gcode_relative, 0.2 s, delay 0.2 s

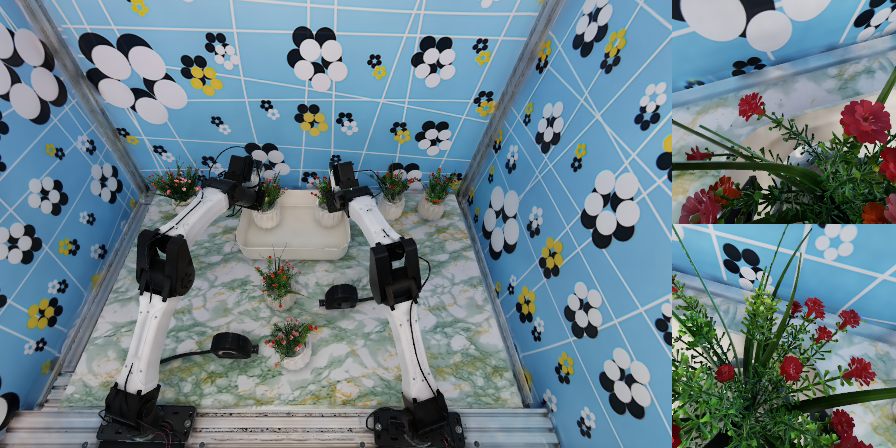R 627 -112 88, 66 16 -73, 29 -96 5, 41. L 621 154 82, 60 -10 -79, -23 -97 -6, 40. Camera -101 -96 873, 62 -1 -78, 2 -100 3

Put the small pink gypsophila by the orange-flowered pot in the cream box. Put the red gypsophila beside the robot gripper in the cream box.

T1 G91 G1 X-0.8 Y0.9 Z2.4 A0.0 B0.0 C0.0 S42.5
T2 G91 G1 X-0.3 Y-0.1 Z1.2 A0.0 B0.0 C0.0 S41.6
